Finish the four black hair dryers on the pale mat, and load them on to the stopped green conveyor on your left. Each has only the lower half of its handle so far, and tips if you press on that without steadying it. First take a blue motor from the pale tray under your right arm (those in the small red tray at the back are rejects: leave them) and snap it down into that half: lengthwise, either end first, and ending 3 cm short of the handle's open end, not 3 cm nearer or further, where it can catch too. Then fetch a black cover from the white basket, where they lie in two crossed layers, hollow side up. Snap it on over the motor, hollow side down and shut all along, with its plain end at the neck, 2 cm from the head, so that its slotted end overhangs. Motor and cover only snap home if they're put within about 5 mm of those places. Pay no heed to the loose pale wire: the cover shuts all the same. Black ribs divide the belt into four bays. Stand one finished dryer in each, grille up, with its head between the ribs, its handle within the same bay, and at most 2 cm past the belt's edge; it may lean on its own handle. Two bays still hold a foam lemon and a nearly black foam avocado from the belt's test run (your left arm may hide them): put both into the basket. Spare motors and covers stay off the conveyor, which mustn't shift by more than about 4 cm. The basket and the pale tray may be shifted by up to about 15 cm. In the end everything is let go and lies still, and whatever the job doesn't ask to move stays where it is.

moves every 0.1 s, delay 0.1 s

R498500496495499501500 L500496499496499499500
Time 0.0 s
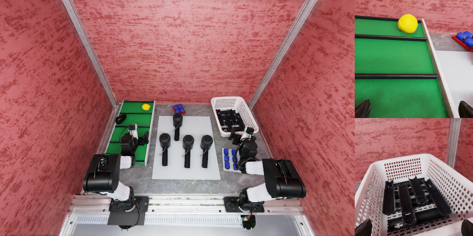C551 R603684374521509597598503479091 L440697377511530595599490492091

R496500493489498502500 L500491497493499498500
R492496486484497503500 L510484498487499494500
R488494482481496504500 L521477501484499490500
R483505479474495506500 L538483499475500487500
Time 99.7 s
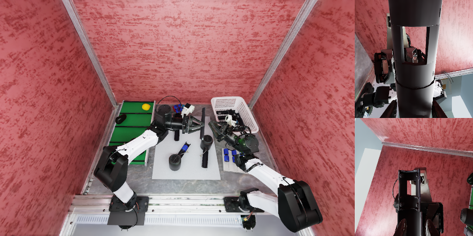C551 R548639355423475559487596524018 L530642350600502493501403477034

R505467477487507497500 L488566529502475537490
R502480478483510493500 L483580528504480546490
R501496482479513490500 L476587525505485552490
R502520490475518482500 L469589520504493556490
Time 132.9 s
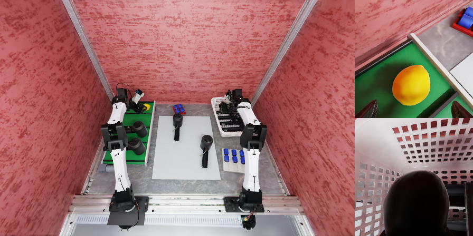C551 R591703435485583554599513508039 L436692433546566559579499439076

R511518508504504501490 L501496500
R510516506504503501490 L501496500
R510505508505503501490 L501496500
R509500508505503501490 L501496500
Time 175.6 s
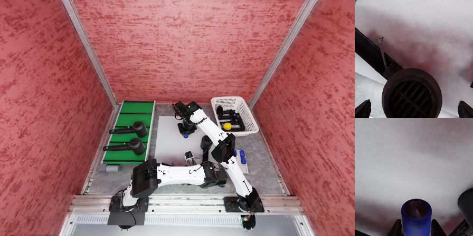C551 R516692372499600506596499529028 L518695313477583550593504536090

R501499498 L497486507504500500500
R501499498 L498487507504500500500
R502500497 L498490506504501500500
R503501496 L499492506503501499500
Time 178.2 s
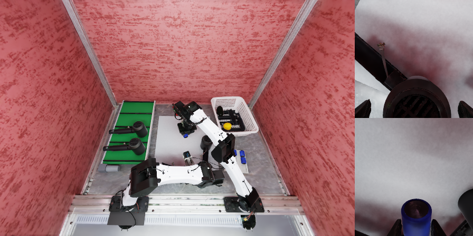C551 R516692373499600507596499528028 L515699315476582553593504536090

R502499497 L501527505
R502500497 L504517504
R503500496 L504512502
R503501496 L504507502
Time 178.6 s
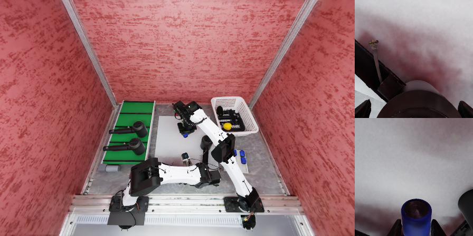C551 R516692373498600507596500528028 L515705316478582553593501536090

R503501496 L502506501
R503501496 L501506500
R503501496 L500505500
R503501496 L500505500
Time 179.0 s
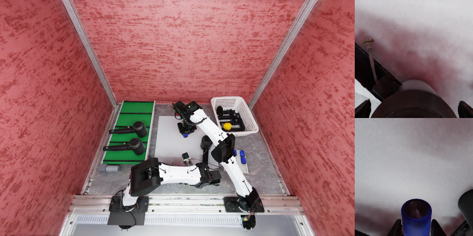C551 R516692373498600507596500528028 L515706317479582553593501536090

R503501496 L500502500
R503501496 L500500500500500501460
R503501496 L500499500500500501460
R503501496 L499499499500500501460
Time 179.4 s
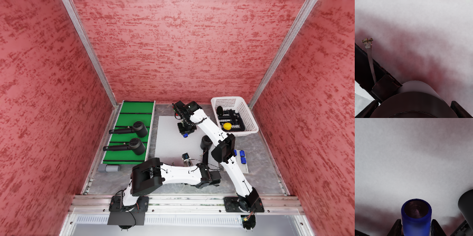C551 R516692373498600507596500528028 L515707317478582553593502536074

R503501496 L498499499500500502460
R503501496 L502487500500502500460
R503501496 L506475502500503498490
R503501496 L509475504501510498490
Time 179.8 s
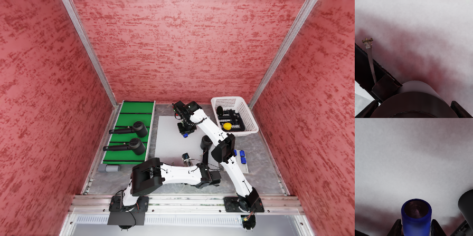C551 R516692373498600507596500528028 L515706317478582553594503535074

R503501496 L510477506501516497490
R503501496 L509482506501523498490
R503501496 L509483508502528497490
R503501496 L512485508502531496490
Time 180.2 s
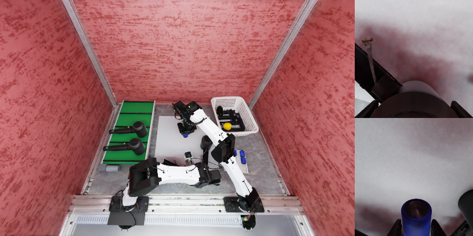C551 R516692373498600507596500528028 L516704317486582555598506517074

R503501496 L516486509501532494490
R503501496 L519486510501532494490
R503501496 L521486509500532493490
R503501496 L523486507500533492490
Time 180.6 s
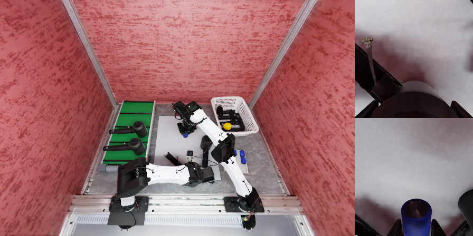C551 R516692373498600507596500528028 L515705320498583556599508492074

R503501496 L523485506500534492490
R502501497499501499490 L523484506501534492490
R501500498 L525483507501534491490
R497498497501501501490 L523482508501530490490
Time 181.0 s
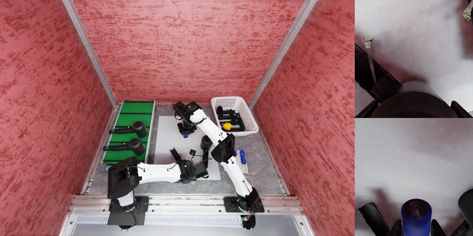C551 R516693372499600506596499528028 L515706323514585550591509460074

R494495495503501503490 L522481507502526489490
R494499490502501503490 L521485504502518489490
R489492492506501506490 L521489501502512490490
R482487499511501510490 L520493500501508490490
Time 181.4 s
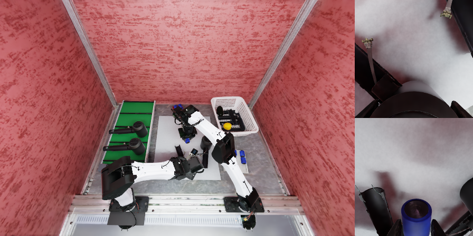C551 R520700363510599494596493528028 L516706325523585547582509444074

R476488504514501512490 L517497500500505491490
R470493509516501514490 L515500500500503491490
R467498513517501516490 L513504500499503492490
R466500513516500516490 L511506499499502493490
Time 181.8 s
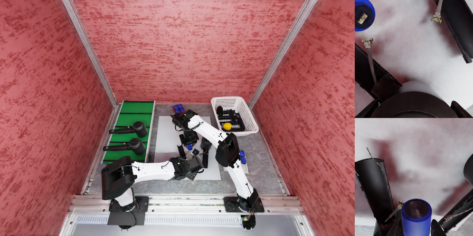C551 R522701354514598489595489528028 L518706326526584547581507442074

R465500513516500517490 L508508498498502495490
R465499516516500516490 L506506497498502496490
R467500517516500516490 L505505497498502497490
R467496524516500517490 L505505497498502497490
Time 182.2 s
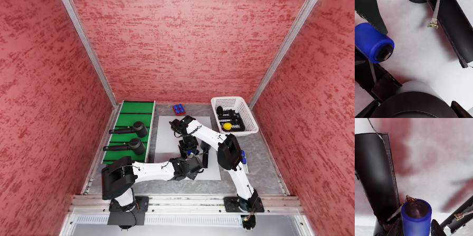C551 R522705347517598487595487530028 L519706326529583548581505442074

R468492529516501517490 L504505497498502497490
R467489533517501518490 L504505497498502497490
R467488533517501518490 L504505497497502498490
R468488533517500518490 L504505496497502498490
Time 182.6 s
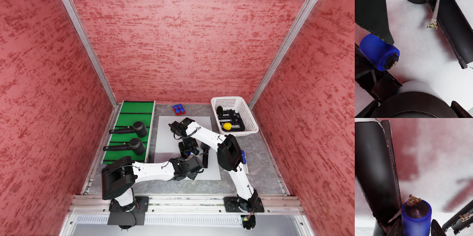C551 R522706346518598487595487529028 L520706326530582548581505442074

R468488533517500518490 L503505496497502498490
R469489531516500517490 L503505497498502498490
R473494528514500514490 L503505497498502498490
R477499524511500511490 L503505497
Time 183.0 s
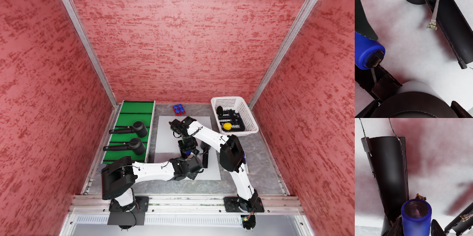C551 R519703349510599494595492529028 L520706326530582548581505442074

R480503521509500509490 L503505497
R483503517507500507490 L503505497
R486502514506500506490 L502505497
R490502511504500504490 L502505497
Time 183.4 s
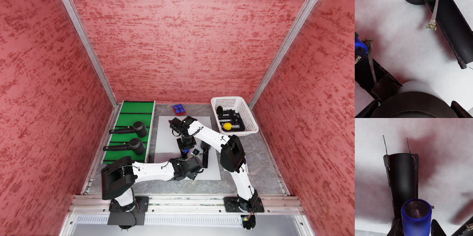C551 R516703351506600498596495528028 L520706326530582548581505441074

R493502508503500503490 L503505497
R496501504 L502505497
R498501502 L502505497
L502505497
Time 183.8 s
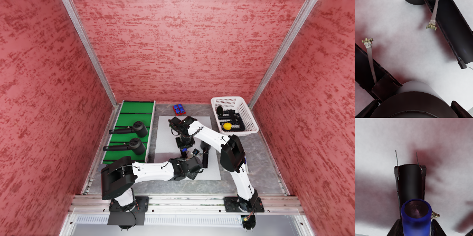C551 R514703354502600502596497528028 L520706326530582548581505441074

L503505497
L503505497
R501501499 L502505497
L502505497
L502505497
L503505497
L502505497
L502505497
L502505497
R497504499498499500490 L503505497
R493506498497498500490 L502505497
R493514498497498499490 L502505497
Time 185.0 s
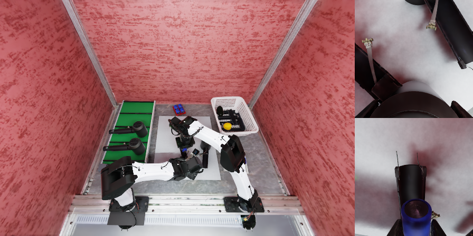C551 R514702354502600502596498528028 L520706326530582549581505441074

R496523498497498499490 L502505497
R498527497498498499490 L502505497
R499528497 L502505497
R499527497 L502505497
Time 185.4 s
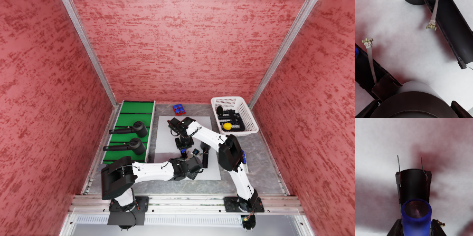C551 R513707353502600500596498528028 L520706326531582548581504441074

R500526497499498499490 L502505497
R501521497 L502505496
R501517497 L501505496
R501514497 L501505496
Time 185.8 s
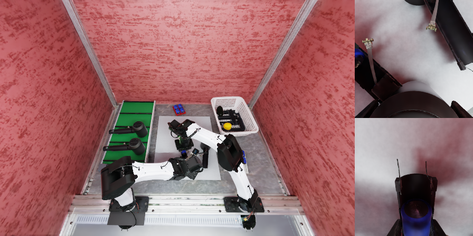C551 R513710353501600500596499529028 L520707326531582548581503442074

R502513496499499498490 L501505496
R502513496499499497490 L501505497
R502513496499499497490 L501505496
R503513496499499497490 L501505497
R502512496499499498490 L501505496
R503512495498499497490 L501505496
R505511495498499497490 L500505496498502502490
R505501495498499497518 L501497498499502500518
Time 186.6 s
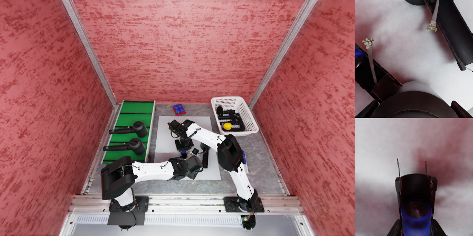C551 R512710353501600500596499529028 L520707327532582547582502442074

R504490495498499497518 L502488500499502499518
R505480495498499497516 L500490499499502500516
R504470496 L501490498499501500500
R505458503502499499500 L501480498
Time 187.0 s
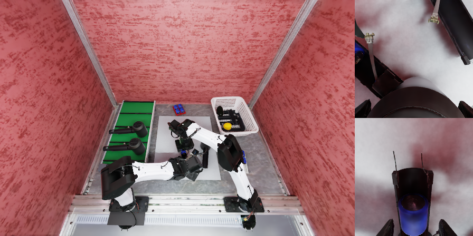C551 R513707353502600499596498529044 L518708326529584546581505441090

R509452507504498499500 L502470497500500498500
R528450519506499498500 L504454495501500496500
R545450529509500497500 L506439495502500493500
R562452537511502496500 L516430494502505488500
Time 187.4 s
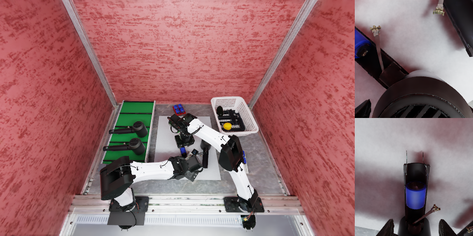C551 R515698355502600501595497530044 L516704325526586544580507441090

R569449543513502496500 L524428493502510485500
R568450545515501496500 L534450507502520480500
R566456546516500495500 L540471521503528476500
R566464547515499494500 L544480539510535471500
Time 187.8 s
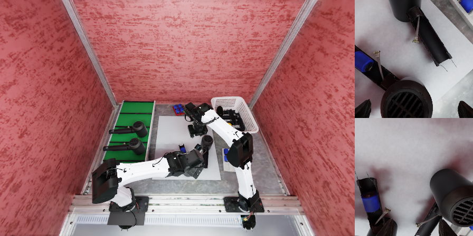C551 R538687371508599511597490523044 L523690327543581540572496431090

R567468548515500493500 L550477548517539467500
R568474550515500492477 L554469550527542466500
R569480550513500491477 L554459551535543465500
R568486550512501490487 L545448553544541465500
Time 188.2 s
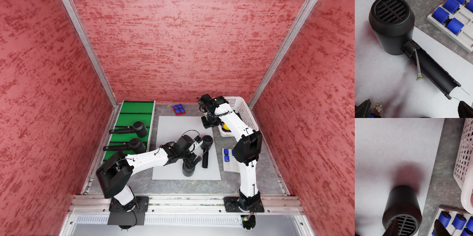C551 R560683384516597519596481518022 L531696346569565531548491413090

R568489552512501489500 L537440555550538465500
R567500552510501488500 L525442553554535469466
R567506551508502488500 L517443550558533471466
R564513553507502489500 L507448547560531474482
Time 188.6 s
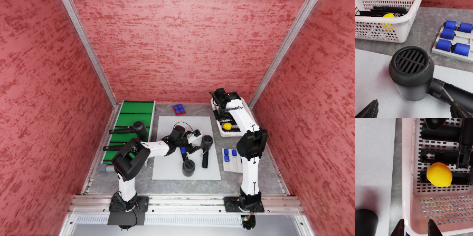C551 R578683397524594525595472513022 L535696364587541527525511404066

R561517554508502489500 L498454544562529477500
R552526553507502491500 L488464541561526481500
R544533551507501492500 L482472539561524484500
R529530538505500495500 L480478532554520488500
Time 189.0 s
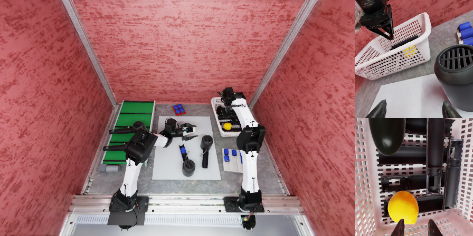C551 R598695413534590527593463508022 L531695385598511518509556418057

R519524523504500496500 L480484526547516491500
R510507513504500497500 L489481509533513494500
R507496510505500498500 L498478499523510495500
R506491509505500498500 L503477493515508496500
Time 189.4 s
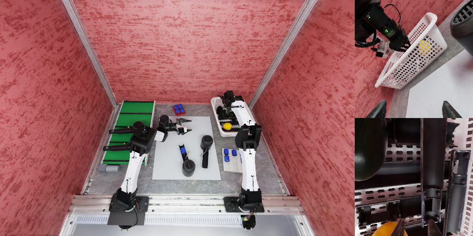C551 R602704417535590526592462508022 L524696393599502512506577437057

R506492507504500498500 L505478493511506496500
R505492506504500498500 L505481495509505497500
R505492505503500498500 L505482497507504497500
R504493504503500499500 L505485498506503498500
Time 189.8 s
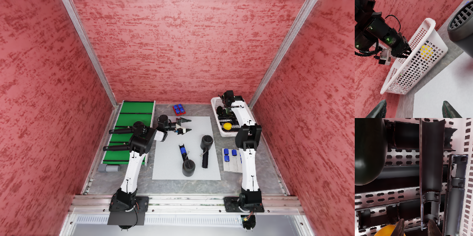C551 R602704418536589528592461508022 L524693392600499508506582443057

R503493503 L504490498503502499500
R502493502 L502495498
R502494501 L501497499
R502494500 L500497500
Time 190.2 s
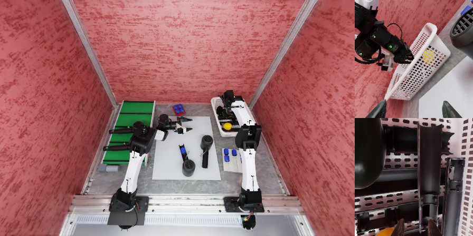C551 R602703419536589529591460508022 L525691391600497506505584446057

R502495499 L500497501
R501495499 L500497501
R500495499 L500497501
R499494500 L500497501
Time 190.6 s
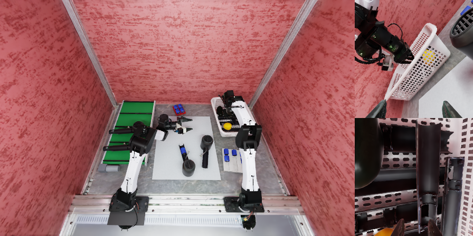C551 R603703419536589528591460508022 L525691391600498506505584445057

R499495501 L500497501
R499497500 L500497501
L500497500
L500496500
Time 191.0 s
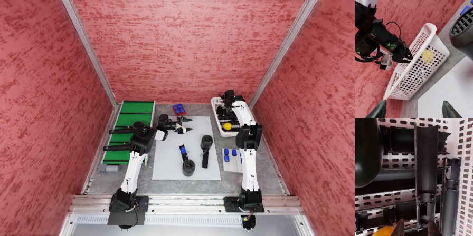C551 R603702419536588529591460508022 L525691391600498506505583445057

L500496500
L500497500
L500498500
hold
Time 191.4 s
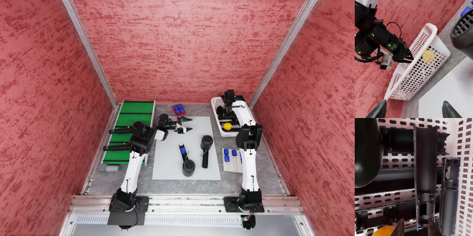C551 R603702419536588529591460507022 L525691391600498506505583445057

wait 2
R501506502
R502510503
R504517505500499501500
R506523505
R507525506
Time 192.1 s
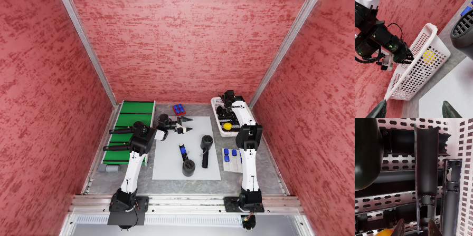C551 R604705419536588529591460508022 L525691391600498506505583445057

R507524508500498501500
R507524509
R506530508
R505532506
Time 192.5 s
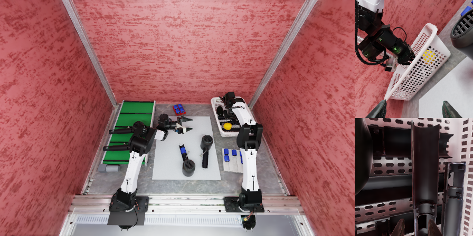C551 R606708421537588531591459508022 L525691391600498506505583445057

R505532506
R503530504497500502500
R501528502497500502500
R500527500496500502500
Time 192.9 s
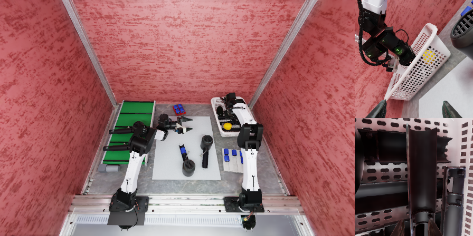C551 R608710422537587532591459507022 L525691391600498506505583445057

R499524501496500501500
R499524500496500501500
R500524500496500501500
R500521499496500501478
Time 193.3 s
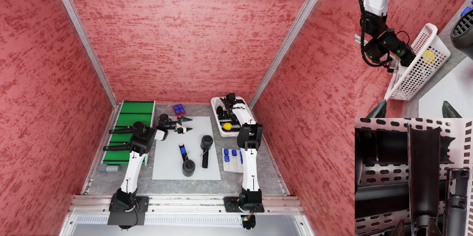C551 R608713422536588531591459508022 L525691391600498506505583445057

R500512500498500501478
R500502500500500501492
R500507495497500501500
R499493494
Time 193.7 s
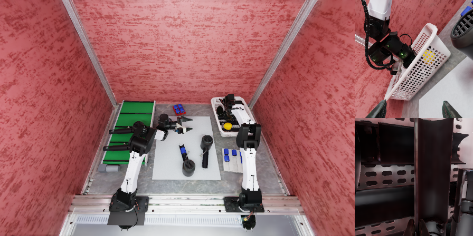C551 R607714423536588531591460509003 L525690391600498506505583445057

R497480493498500500500
R495470492499500500498
R494462494
R495467496
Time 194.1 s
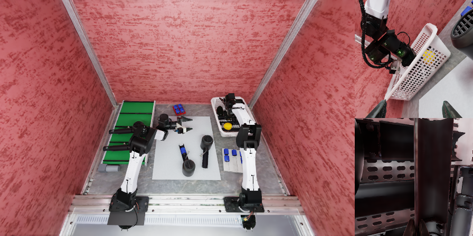C551 R607711421535589528591461510003 L525690391600498506505583445057

R498472498
R498487496
R499498493
R498501494
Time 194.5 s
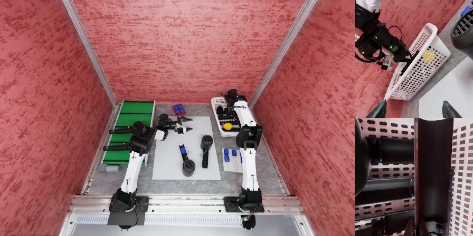C551 R607703422535588531591460508003 L525690391600498506505583445057

R498499496
R498498497
R498498498
R499498499
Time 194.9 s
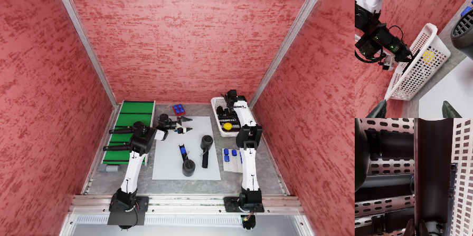C551 R607704421535589529591461509003 L525690391600498506505583445057

R499498499
R499497500
R499498500
R499497500
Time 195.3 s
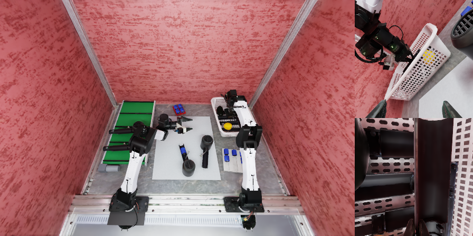C551 R607704421535589529592461509003 L525690391600498506505583445057

R499497501
R499497501
R499498501
R499497501
R500498501
R501498501
R501498501
